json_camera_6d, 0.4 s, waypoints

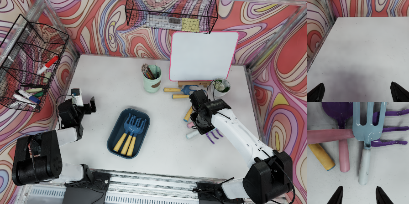R 223 114 779, 11 36 93, 45 82 -37, 44. L -366 -17 852, -6 -63 77, 100 0 8, 92. Camera 857, 2 -43 -90
{"right": {"position": [0.223, 0.114, 0.779], "rotation": [0.886, -0.458, 0.070, 0.450, 0.815, -0.365], "gripper": 0.044}, "left": {"position": [-0.366, -0.017, 0.852], "rotation": [0.054, -0.773, -0.632, 0.997, 0.003, 0.081], "gripper": 0.092}}

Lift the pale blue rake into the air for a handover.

{"right": {"position": [0.238, 0.116, 0.786], "rotation": [0.897, -0.432, 0.097, 0.434, 0.815, -0.384], "gripper": 0.045}, "left": {"position": [-0.366, -0.017, 0.852], "rotation": [0.054, -0.773, -0.632, 0.997, 0.004, 0.080], "gripper": 0.092}}
